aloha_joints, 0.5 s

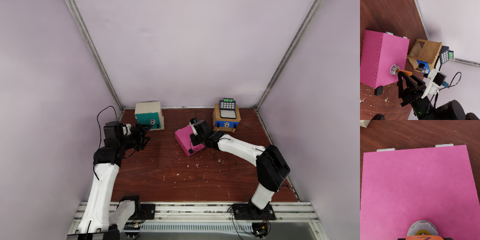R joints 42 101 73 -19 10 11, 383 -17 126, 62 30 -73, 43 -90 -1, 29. L joints 4 56 62 -39 36 -70, 290 222 296, 70 -55 -45, 37 -26 89, 69. Camera -112 59 873, 64 1 -77, 0 -100 -2
[0.062, 0.978, 1.084, -0.689, 0.636, -1.215, 0.72, 0.737, 1.762, 1.279, -0.337, 0.179, 0.190, 0.30]

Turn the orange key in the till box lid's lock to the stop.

[0.062, 0.978, 1.084, -0.689, 0.636, -1.215, 0.73, 0.848, 1.868, 1.449, -0.571, 0.552, 0.658, 0.00]
